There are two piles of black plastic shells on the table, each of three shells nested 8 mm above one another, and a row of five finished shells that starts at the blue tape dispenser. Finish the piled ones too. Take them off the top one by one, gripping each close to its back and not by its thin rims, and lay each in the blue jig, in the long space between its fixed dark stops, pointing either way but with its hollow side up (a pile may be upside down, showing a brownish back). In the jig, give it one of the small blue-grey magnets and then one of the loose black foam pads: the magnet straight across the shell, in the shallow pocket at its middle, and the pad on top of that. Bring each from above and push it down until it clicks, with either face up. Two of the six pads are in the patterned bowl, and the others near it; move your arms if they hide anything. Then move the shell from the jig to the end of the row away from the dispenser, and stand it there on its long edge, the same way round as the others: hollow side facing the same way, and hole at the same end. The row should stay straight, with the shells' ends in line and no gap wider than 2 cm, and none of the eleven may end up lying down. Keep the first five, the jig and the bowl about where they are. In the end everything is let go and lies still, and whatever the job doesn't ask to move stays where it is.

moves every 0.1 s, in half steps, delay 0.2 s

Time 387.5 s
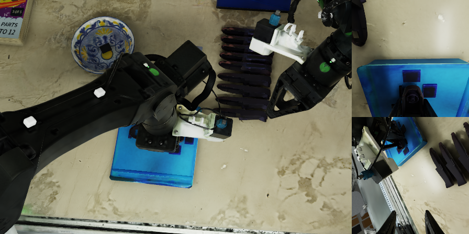C572 R528680311444576467551563558039 L484704309507600499484500401026

L494438503
L504452498512504495490
L514466495517510492490
L525474491527518489490
L535480488535524488490
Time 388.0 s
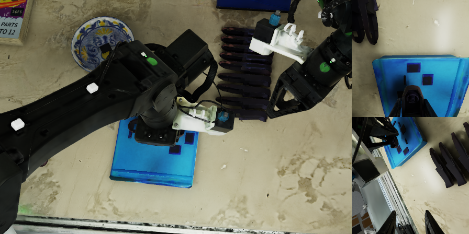C572 R528680311444576467551563558039 L485698309507600500484501401026

L543482492543528488490
L548480501547528485490
L551472509550528481490
L554466513552528479490
L556460514554528476490
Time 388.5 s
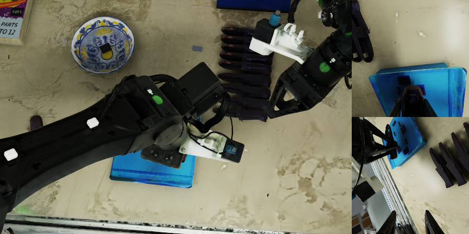C572 R528680311444576467551563558039 L490699304510598514467517407026

L560456512554528476490
L562456512554528476490
L562454512554528474490
L562452512554528474490
L562446512553526472490
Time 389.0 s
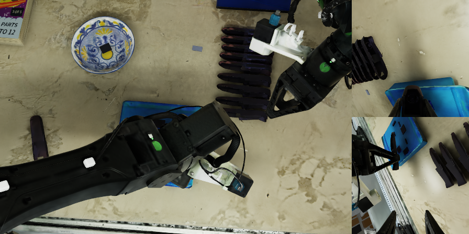C572 R528680311444576467551563558039 L498698301523591534451541423026

R476500498 L564442512553526470490
R454500499 L565440509553526470490
R432500501 L561440510549524471490
R424498504 L555438510543520471490
R429498513 L547438511537516472490
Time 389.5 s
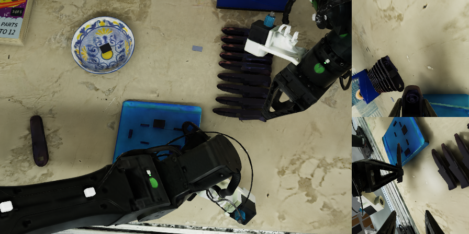C572 R525680310445576466551563558039 L506697299538579548440561447026

R438498518500506504500 L541442510532512475490
R457498516500506504500 L533446509524506477490
R467504511500506504500 L525450509518502480490
R474510505 L517456508512500483490
R474514503 L513462507511498485490
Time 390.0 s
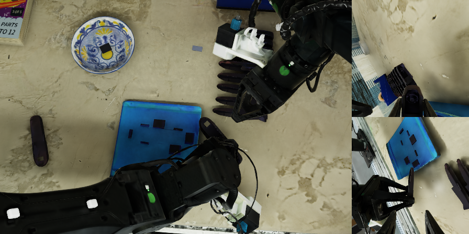C572 R515680310446577466551562559039 L511695299548569554439571464026

R476518496 L511464505509498485490
R479518496 L509464505509496485490
R479516496 L509468505507498487490
R479516496 L509472505505498489490
R481512496 L504484504501498494490
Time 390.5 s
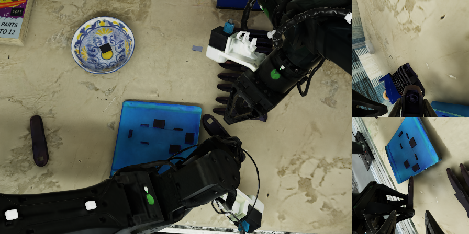C572 R512683310445577467552562559039 L512692300551565556442574467027

R484508498 L502496500
R488504501
R490502501
R490502499
R492502499
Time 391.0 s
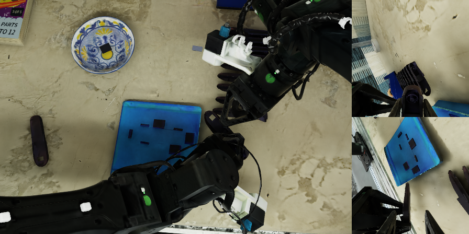C572 R511684310445577468552562559039 L513690301553562558445577468027

R492502499
R496500498
hold
hold
hold
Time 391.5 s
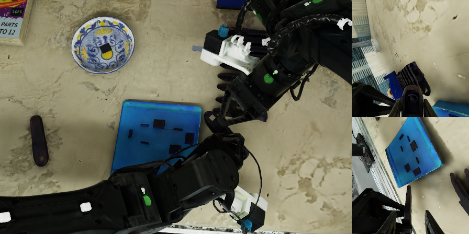C572 R509685310444576468552563558039 L513690301553562558445577467027

hold
hold
hold
hold
R494508497
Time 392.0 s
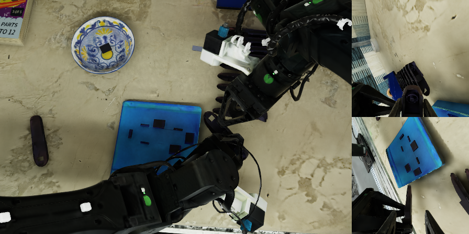C572 R509685310444576468551563558039 L513690300552563558445577467027

R489514493
R485518493
R490512499
R490510503
R490512501
R490516497
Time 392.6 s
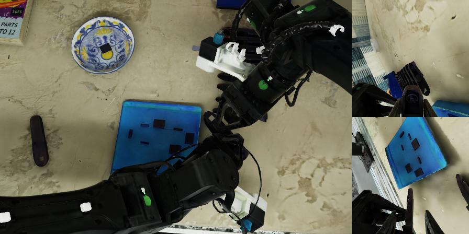C572 R508687308444576467551563558039 L513690300552563558445577467027

R492512499
R492508501
R492508503
R494508501
R496506502
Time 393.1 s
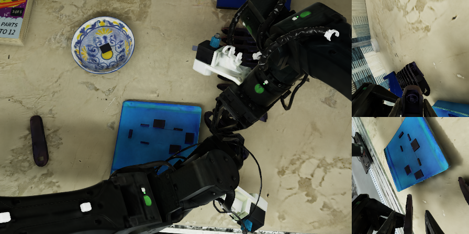C572 R506689307444576467551563558039 L513690300552563558445577467027

R498504502500500500462
R498502502500500500462
R498502502500500500484
R498504502500498500494
R498504502500498500494
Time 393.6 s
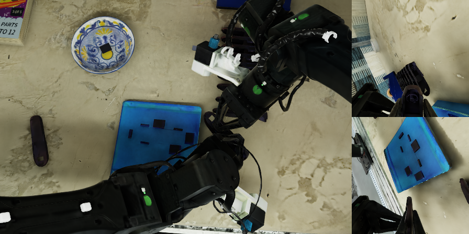C572 R506689307443576467552563558007 L513690300552563558445577467027

R500502502500498500494
hold
R500500504 L502496504
L502496502
L502496502
L502496502
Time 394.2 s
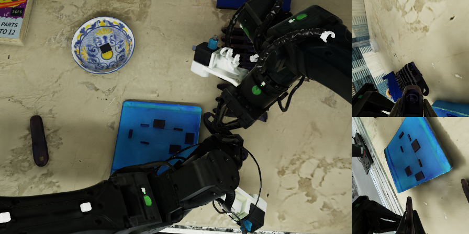C572 R505690307443575467551564557007 L513690300552563557445576466026

L502496502
L502496502
L502496502
L502496502
L502496502
L502496502
L502498500
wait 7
L502498500502500498523
L502498500502500498523
L502498500502500498520
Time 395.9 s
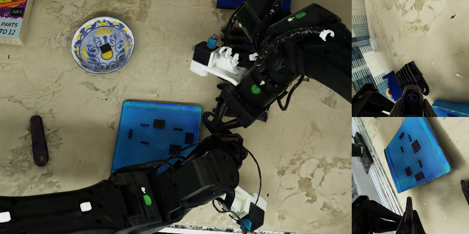C572 R505689307444576466551564558007 L513690301552563558445576467027

L492512497496498504500
L492512497496498504500
L492512497496498504500
R507504505 L483504488496498504500
R511508511498506498494 L476494478496498504500
R511510511 L467486471496498504500
R513512513 L461480472497496506500
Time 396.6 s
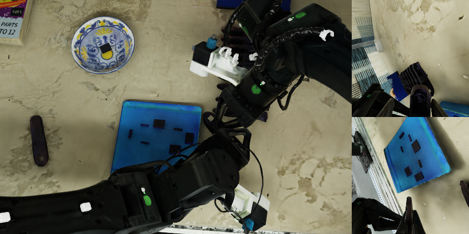C572 R506690308444576467550563559007 L514688300555560558446579470048

R509510507504496496494 L452498487493486507500
R504508502509488493494 L447520497487478507500
R504506502517478486494 L435536509481466506500
R505502506522472482494 L423542514476456502500
R507500505526468477494 L417536516476448498500
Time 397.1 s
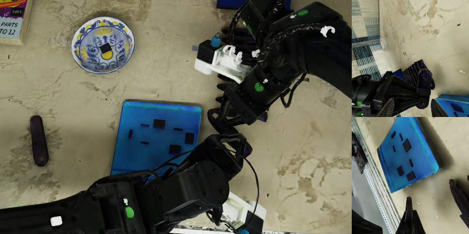C572 R508692310446578468552561560007 L511682297556558559451581467048

R510502503526466475494 L415530519476446496500
R516504502525466473494 L414530521475444494500
R517504504527466471494 L410532521475442494500
R519504506527466471494 L409534519474442497500
R519504506527466471494 L409534517474442497500
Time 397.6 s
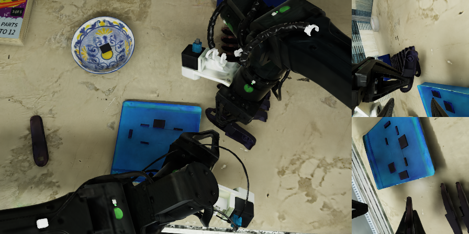C572 R508693311462589473545543579007 L501684298544563564468578445048

R519504508527468471494 L409532515474442497500
R519504508527468471494 L409530515475442494500
R517502510527468471494 L409528513475442494500
R517500512529466473494 L409528513476442496500
R516500514529466473494 L409530511476442496500
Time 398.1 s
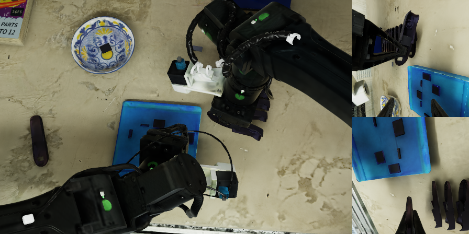C572 R510695312482597484532521592007 L490687301530569566495570429048

R516500516531466473494 L408528509474442497500
R513506513522476480494 L410524507474444497500
R511512511515486486494 L414522505473446495500
R511514507507494493494 L418520502473446493500
R508516503504498496494 L422518500473446493500
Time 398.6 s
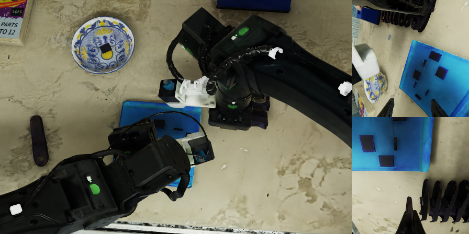C572 R511696314498600498515503599007 L477690305514576563525559423048

R504512500 L424518500473448491500
R504508500 L425516498473448491500
R504506498 L426512500473448491500
R506506497 L427512497473448491500
R506506495 L429512495471450491500
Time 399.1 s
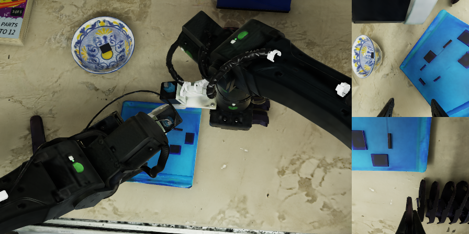C572 R512698315499600500513500599007 L465693307502583556554546429048

R506506495 L429512493471450489500
R506504495 L431512493471450489500
L433512491471450489500
L435512489471452489500
L435512489469452489500
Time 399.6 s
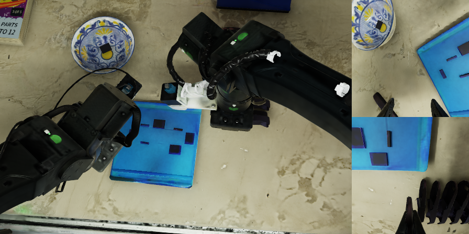C572 R512698315500600500513500599007 L453695310494590544578532446048

L434516487469452489500
L436516484467452489500
L438520482465452490500
L440520482465452490500
L442518480465452488500
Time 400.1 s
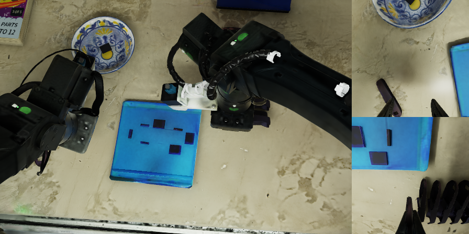C572 R512698315500600500513500599007 L441696313492594532594518471048

L441516478465454488500
L443516478464452486500
L447514477464454486500
L463512474469468489500
L469510471471472489500
